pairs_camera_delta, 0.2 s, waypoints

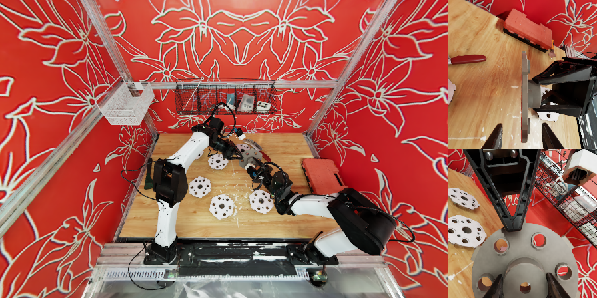R 140 68 731, -48 -63 60, 61 -74 -28, 42. L 78 30 734, 83 42 36, 15 45 -88, 36. Camera 791, -1 -64 -76

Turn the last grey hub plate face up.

R: position x=+0 y=+0 z=+0 rotation rx=-0.1 ry=+0.0 rz=+0.0 grip=-42 | L: position x=+1 y=-2 z=-2 rotation rx=+1.1 ry=-0.3 rz=+0.1 grip=+1
